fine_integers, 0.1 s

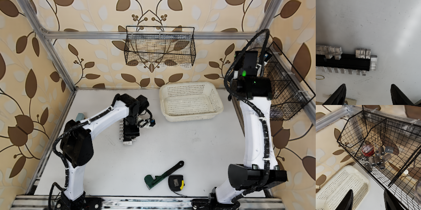R 396 -401 421, 69 -51 -52, -67 -72 -19, 45. L 328 88 116, 5 12 -99, -98 -18 -7, 65. Camera -116 -59 889, 63 1 -78, 1 -100 -1
39553,-40088,42145,23400,-10719,14208,4535,32762,8829,11625,-23201,19265,504,6516

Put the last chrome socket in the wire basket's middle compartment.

39668,-39884,41910,23490,-10752,14124,4556,33359,8278,10817,-23223,19614,38,6592
